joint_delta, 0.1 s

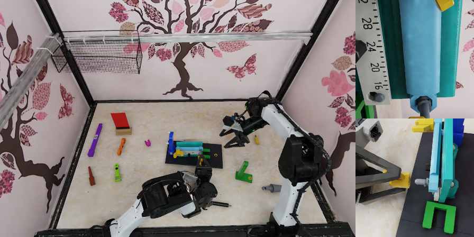R joints 4 114 99 -82 -50 -94, 346 -151 171, -13 76 -64, 99 11 -7, 60. L joints -70 131 52 75 -69 -90, 297 -49 80, 100 -1 -1, 1 -5 100, 49. Camera -126 64 894, 64 -1 -77, -3 -100 0

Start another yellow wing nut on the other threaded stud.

R500500500500500500501 L500489500495501495457
